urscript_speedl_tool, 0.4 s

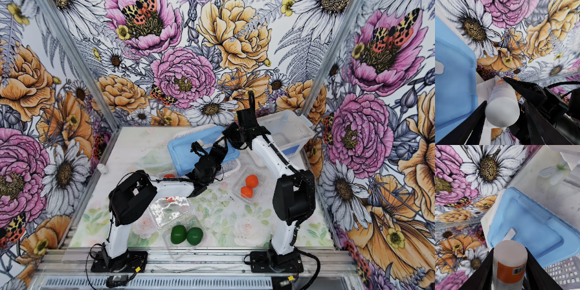R 49 644 599, -43 67 60, 61 71 -35, 44. L 26 640 550, 33 -5 94, 23 -96 -13, 60. Camera 867, 1 76 64, 100 -1 0

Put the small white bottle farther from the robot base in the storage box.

speedl(in_tool([-0.004, -0.002, 0.000, 0.00, 0.00, 0.00]), a=5) # right
rq_move(168) # right
speedl(in_tool([0.033, 0.001, -0.076, 0.27, 0.00, 0.69]), a=5) # left
rq_move(91) # left
